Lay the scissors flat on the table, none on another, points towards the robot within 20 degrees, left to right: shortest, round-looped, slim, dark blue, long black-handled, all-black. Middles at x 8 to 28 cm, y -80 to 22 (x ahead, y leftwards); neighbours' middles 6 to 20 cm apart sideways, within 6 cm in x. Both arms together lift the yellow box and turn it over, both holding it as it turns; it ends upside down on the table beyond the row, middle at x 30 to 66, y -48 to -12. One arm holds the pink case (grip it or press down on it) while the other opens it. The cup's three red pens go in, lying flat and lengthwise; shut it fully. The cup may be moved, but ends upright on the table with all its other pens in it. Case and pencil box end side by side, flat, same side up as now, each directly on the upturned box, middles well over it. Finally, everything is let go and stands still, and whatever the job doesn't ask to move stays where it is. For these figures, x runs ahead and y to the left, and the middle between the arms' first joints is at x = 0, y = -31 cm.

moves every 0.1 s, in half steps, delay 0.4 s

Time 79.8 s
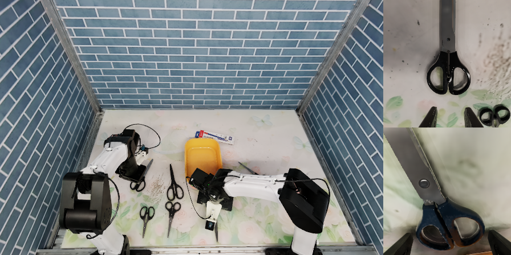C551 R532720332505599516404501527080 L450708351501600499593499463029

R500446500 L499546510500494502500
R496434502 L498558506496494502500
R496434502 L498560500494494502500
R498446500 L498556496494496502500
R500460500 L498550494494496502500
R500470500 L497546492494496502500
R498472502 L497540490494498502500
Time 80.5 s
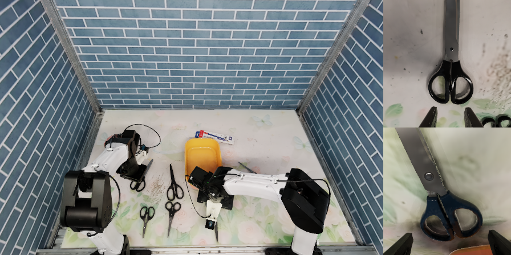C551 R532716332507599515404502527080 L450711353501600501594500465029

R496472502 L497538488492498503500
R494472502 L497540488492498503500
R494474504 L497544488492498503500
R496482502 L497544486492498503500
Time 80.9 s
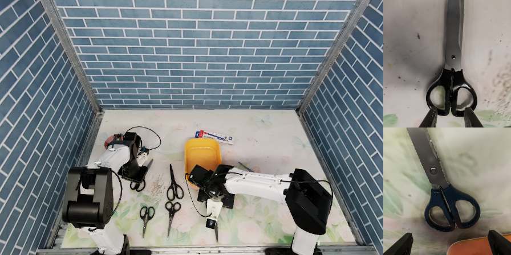C551 R532714331507599515404503527080 L450715354501600502594500466029

R500492500 L497536486492498503500
L497530486492498503500
L497528486492498503500
L497528484492498503500
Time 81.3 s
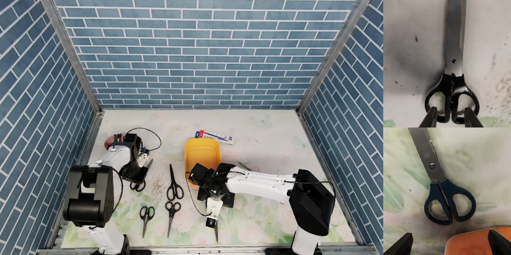C551 R532711332506599516404501527080 L451717354501600502594500466029

L497528482490498503495
L499522484492498503495
L499512492496500500491
L500504498498500500491
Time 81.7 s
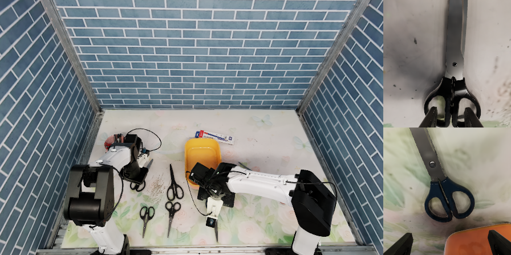C551 R532710332505599516404501527080 L451718355501600503594500466029

L500500500500500500491
L500500500500500500491
L500498500500500500492
L500498500500500500495
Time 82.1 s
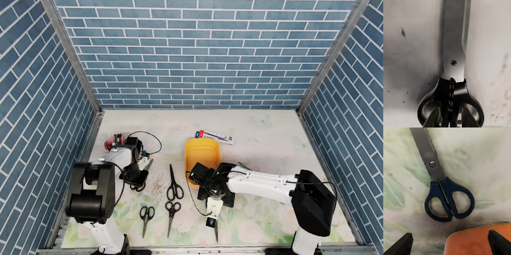C551 R532710332505599516404501527080 L450721353500600499594499467019

L500500500500500500495
L500500500500500500506
hold
hold
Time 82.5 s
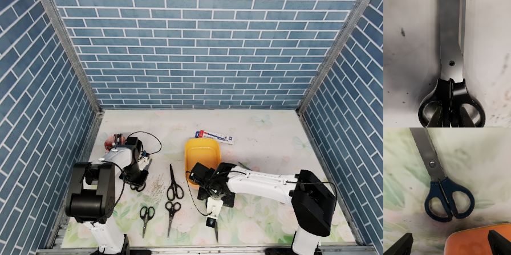C551 R532710332505599516404501527080 L450721353500600499594499467016

hold
R508492499502500500500 L500470500
R516482499504500500500 L500440500
R524472498506502500500 L500412500
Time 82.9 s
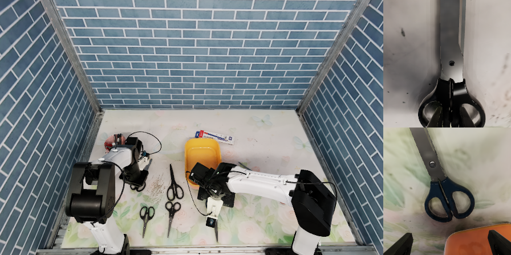C551 R532710332505599516404501527080 L450721353500600499594499467016

R542452497512502497500 L500422504504538500500
R558440493514502497500 L500444498502574500500
R564442493514502495500 L499474490498590500500
R568442493513504493500 L501484492498600500500
R572444494515504491500 L502484500502604500500
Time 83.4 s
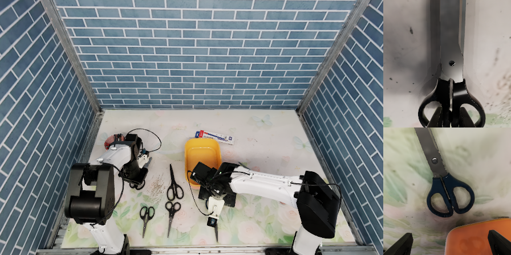C551 R533707332504598519404499527080 L450715353500600498594499466016

R578444494515504489500 L500484502504608500500
R566456495511504491500 L500484504504588500500
R566456497511506491500 L500484504504588498500
R572458496513506489500 L502484504504594498500
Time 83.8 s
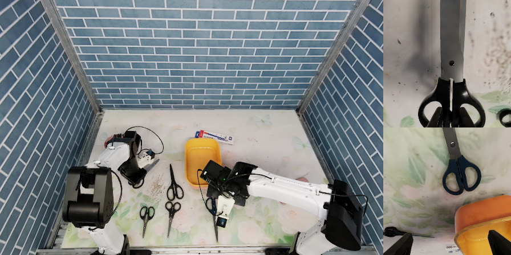C551 R540697331502596527404495527080 L451712353500600497574498433016

R580450496515508489500 L502484504504602498500
R566458495511506491500 L502484504504584498500
R570458496513508491500 L510472501504562498500
R572460496513510489500 L520458500504544498500
